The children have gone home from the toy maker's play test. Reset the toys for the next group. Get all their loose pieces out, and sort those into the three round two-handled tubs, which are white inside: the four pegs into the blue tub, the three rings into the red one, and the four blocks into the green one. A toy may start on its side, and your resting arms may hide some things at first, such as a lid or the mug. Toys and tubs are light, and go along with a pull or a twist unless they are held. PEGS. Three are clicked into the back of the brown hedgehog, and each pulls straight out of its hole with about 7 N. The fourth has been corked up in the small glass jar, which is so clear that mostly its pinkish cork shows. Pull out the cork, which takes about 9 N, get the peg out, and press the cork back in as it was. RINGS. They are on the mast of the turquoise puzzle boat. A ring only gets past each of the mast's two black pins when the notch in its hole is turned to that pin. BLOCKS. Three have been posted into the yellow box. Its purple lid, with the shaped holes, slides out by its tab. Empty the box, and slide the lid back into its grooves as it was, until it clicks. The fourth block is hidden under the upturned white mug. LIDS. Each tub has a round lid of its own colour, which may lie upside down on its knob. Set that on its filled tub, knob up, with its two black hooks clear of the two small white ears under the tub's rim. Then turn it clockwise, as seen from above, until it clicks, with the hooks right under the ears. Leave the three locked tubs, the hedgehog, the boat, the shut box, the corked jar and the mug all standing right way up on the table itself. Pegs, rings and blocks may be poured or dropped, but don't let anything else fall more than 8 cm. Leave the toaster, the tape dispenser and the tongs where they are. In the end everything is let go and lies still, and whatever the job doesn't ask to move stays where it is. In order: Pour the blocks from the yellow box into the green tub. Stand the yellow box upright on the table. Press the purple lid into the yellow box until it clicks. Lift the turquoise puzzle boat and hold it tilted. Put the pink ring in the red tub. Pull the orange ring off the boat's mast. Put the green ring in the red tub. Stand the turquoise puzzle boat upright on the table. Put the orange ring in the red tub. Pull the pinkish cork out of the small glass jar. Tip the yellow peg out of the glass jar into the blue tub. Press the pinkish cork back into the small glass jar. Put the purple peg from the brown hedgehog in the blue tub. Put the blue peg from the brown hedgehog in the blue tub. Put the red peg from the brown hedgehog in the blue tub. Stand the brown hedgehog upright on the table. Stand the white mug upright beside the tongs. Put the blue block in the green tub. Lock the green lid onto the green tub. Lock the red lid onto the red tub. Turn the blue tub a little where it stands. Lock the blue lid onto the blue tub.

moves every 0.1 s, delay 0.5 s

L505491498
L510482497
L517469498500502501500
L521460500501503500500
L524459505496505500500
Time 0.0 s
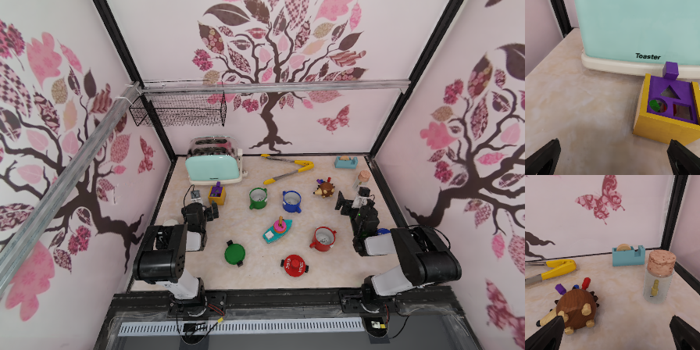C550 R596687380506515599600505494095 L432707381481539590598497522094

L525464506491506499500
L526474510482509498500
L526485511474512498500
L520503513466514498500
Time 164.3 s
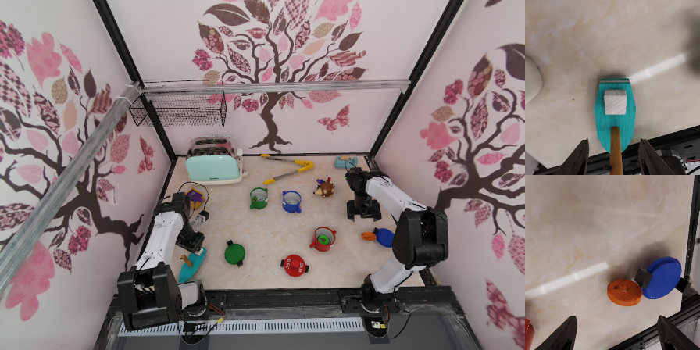C550 R606695354533594488591466478072 L436702324501600499593498464043

R503502493494500497500
R503502494495500498500
R502502495495500498500
R501501496497500499500
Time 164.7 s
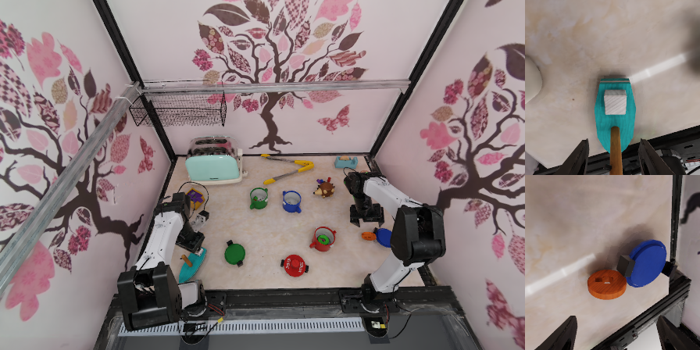C550 R609696351538591482588459476072 L436702324501600499593498464043

R501500498
R500500499
hold
hold
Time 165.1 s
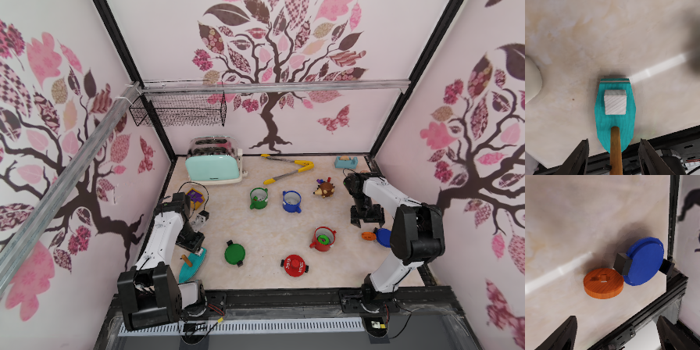C550 R609697350539589479587456478072 L436702324501600499593498464043

hold
R501510499499502501500
R502520497499504501500
R505531496498504501500
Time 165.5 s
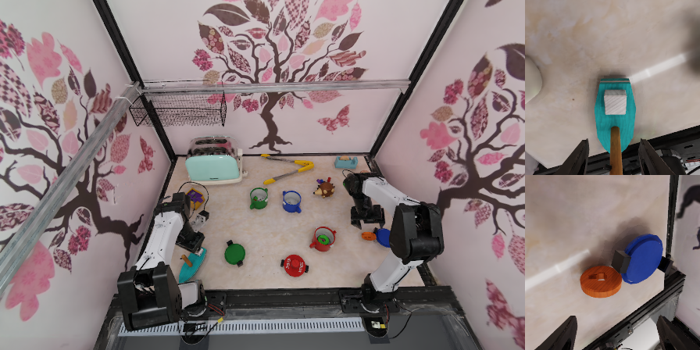C550 R610697349540589477587455478072 L436702324501600499593498464043

R506536498500504501500
R507534502503503502500
R506531505504502502500
R505525508505501502500
R504522508505500501500
R502515508505500501500
R501509507504499501500
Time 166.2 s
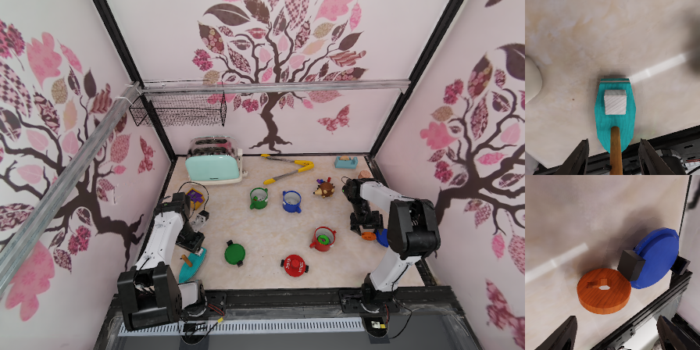C550 R612707345540587470586453478072 L436702324501600499593498464043

R501504508503499501500
R501503506
R501502504
R501502504
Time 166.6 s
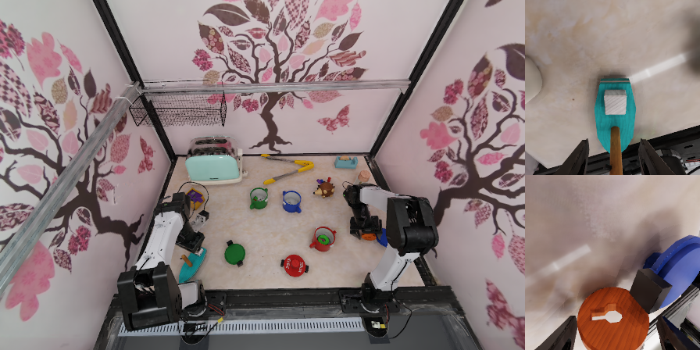C550 R613713345539587471585454476072 L436702324501600499593498464043

R501502504
R500501502
hold
hold
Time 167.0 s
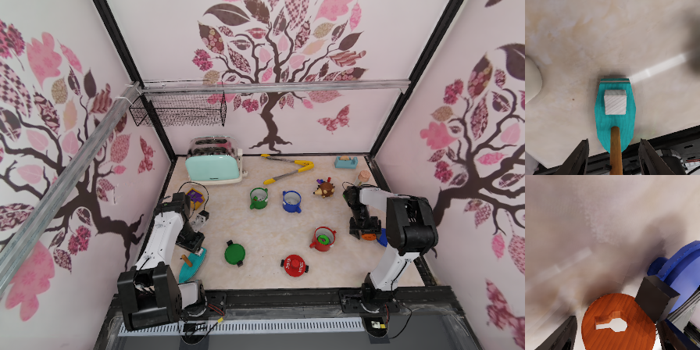C550 R613714346539588473586454475072 L436702324501600499593498464043

hold
hold
R500500500500500501460
R500500500500500501460
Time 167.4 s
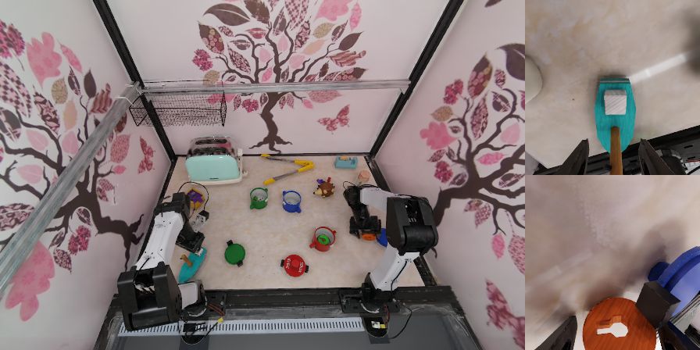C550 R613714347539588474586455475072 L436702324501600499593498464043

R499500500500501501460
R499500500500501501460
R499500500500501500460
hold
hold
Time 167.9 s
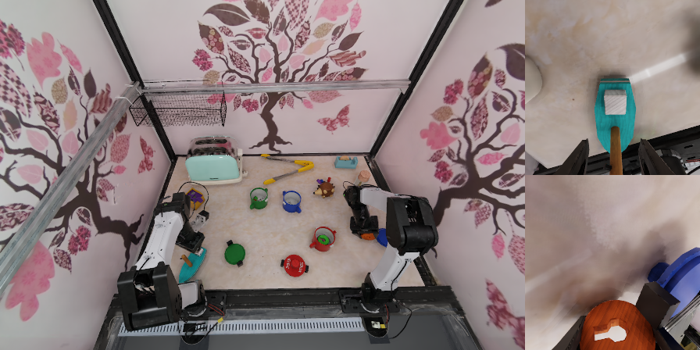C550 R613714347539588474586455476054 L436702324501600499593498464043

hold
hold
R500489500
R500479500
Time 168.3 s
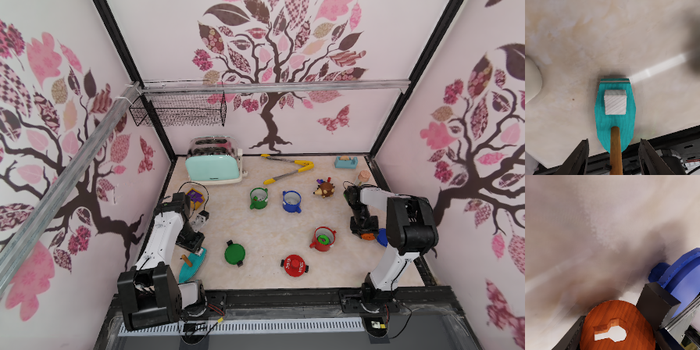C550 R613714346538588473586455476054 L436702324501600499593498464043

R498471500502500500490
R496466499504500500490
R490464497508501500490
R486465497512501499490
R477465497517501499490
R471465497522501499490
R464462495530502498490
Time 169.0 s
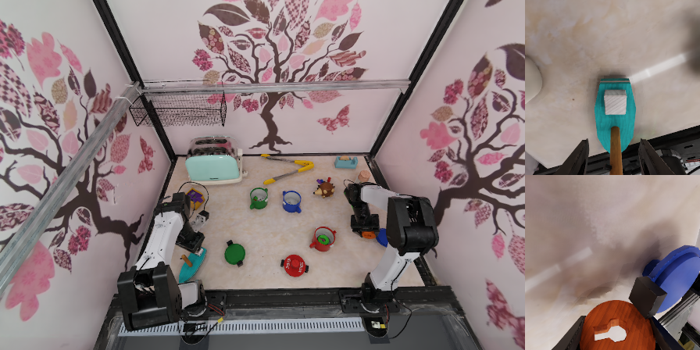C550 R613710347538589474586456475054 L436702324501600499593498464043

R459461493536502497490
R458464495541502497490
R461468499543503496490
R465475502544504497490
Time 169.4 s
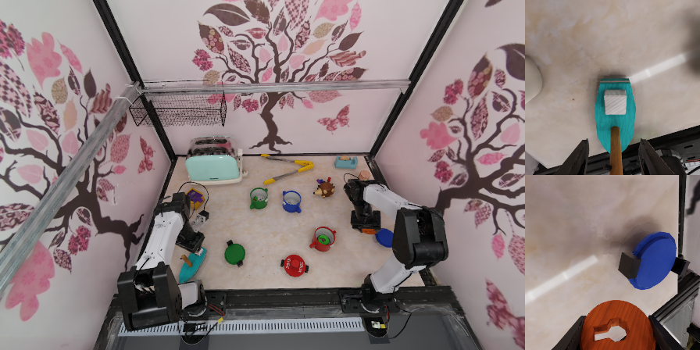C550 R607699347539591489586460469054 L436702324501600499593498464043

R466479506546504498490
R466484508549504500490
R464485510552503503490
R462495510551502504490
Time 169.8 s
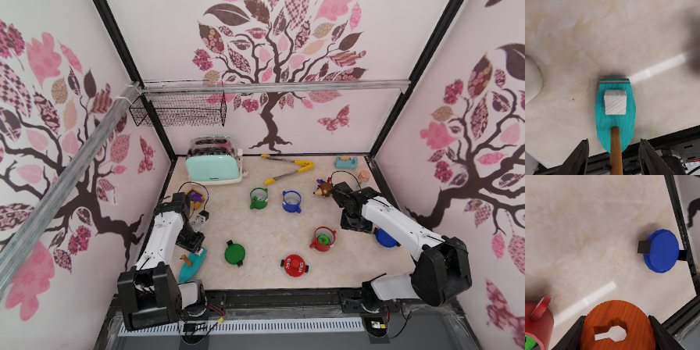C550 R591687343538589524588473462054 L436702324501600499593498464043

R461503509550500505490
R468518507540499503490
R475527506532497503490
R485522507523498505490
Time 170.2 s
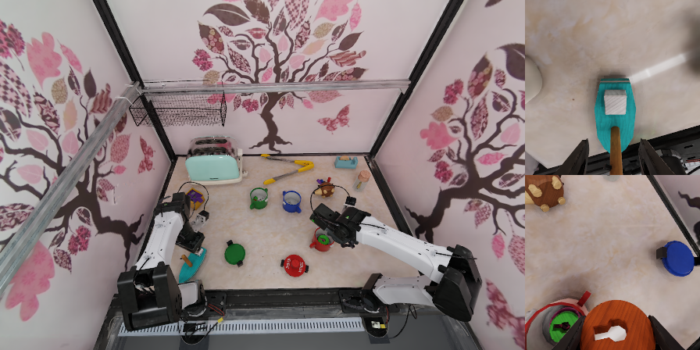C550 R578685341538573557590486458054 L436702324501600499593498464043

R489515507517499506490
R491503507513499507490
R493497505510499505490
R496494503508498503490
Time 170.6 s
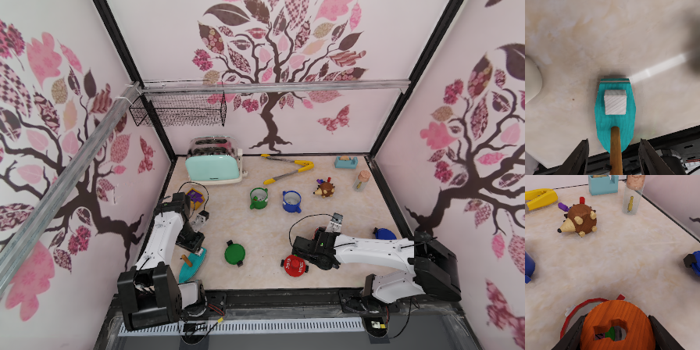C550 R568694339537549579591495460054 L436702324501600499593498464043

R498494502507498501490
R498494502506498500490
R499494501506498500490
R499494501505499500490
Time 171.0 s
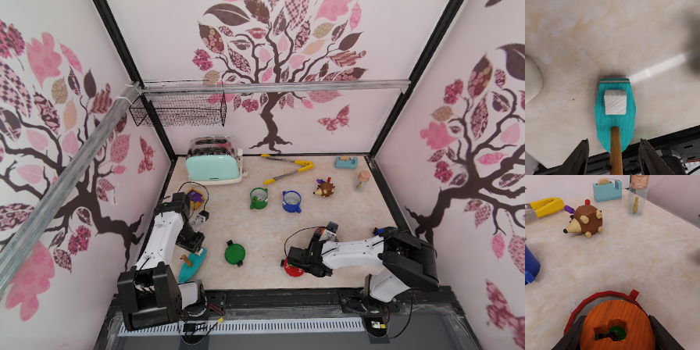C550 R566699340536543583591503459054 L436702324501600499593498464043

R500496501503499500490
R500497501
hold
hold
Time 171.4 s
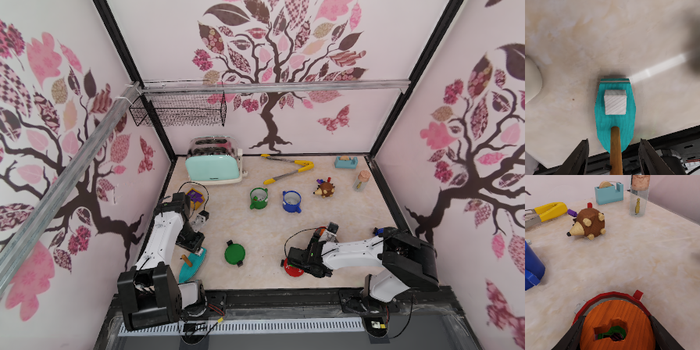C550 R565698340535540585591506460054 L436702324501600499593498464043

hold
R500499500499500500518
R500500500499500500518
R500500500499500499516
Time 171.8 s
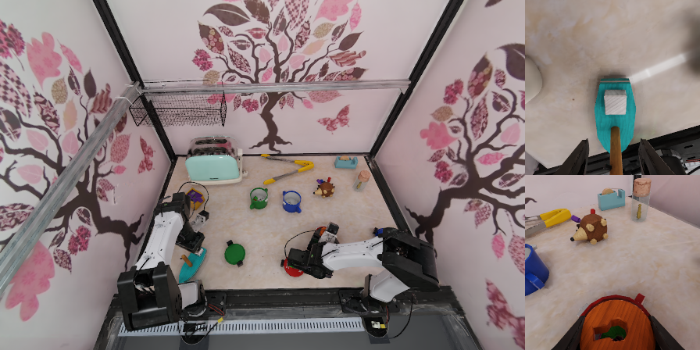C550 R565698341534538586592507461054 L436702324501600499593498464043

hold
hold
hold
R500490500
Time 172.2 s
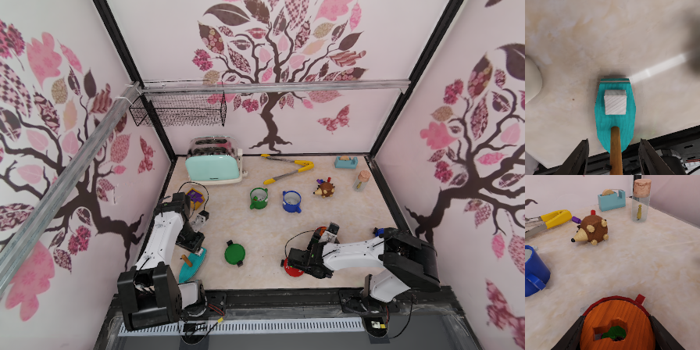C550 R565697341534538586592507461070 L436702324501600499593498464043

R501480500
R507469507492502496500
R514464514485504493500
R526468526476508493500
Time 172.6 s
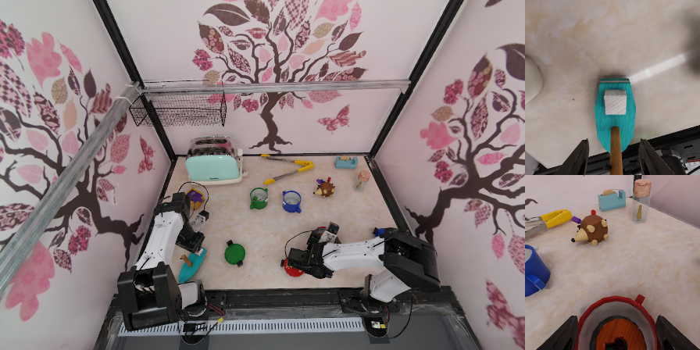C550 R565697341534538586592507461071 L436702324501600499593498464043

R533477533469510494500
R537487540467509498506
R534493543467506503506
R533499546469503508505
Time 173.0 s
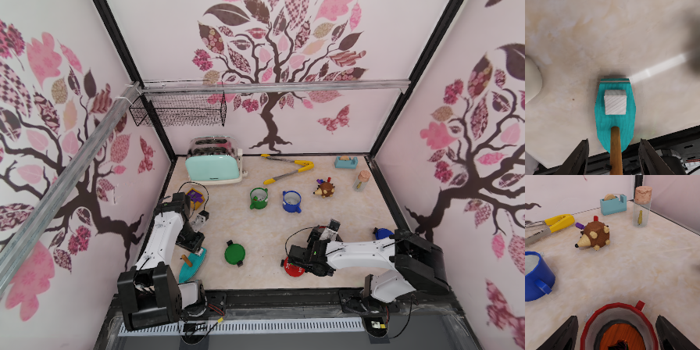C550 R566689343535540585591506459071 L436702324501600499593498464043

R530503550471500512500
R530506553475497515500
R529506556480495517500
R529507557485493518505
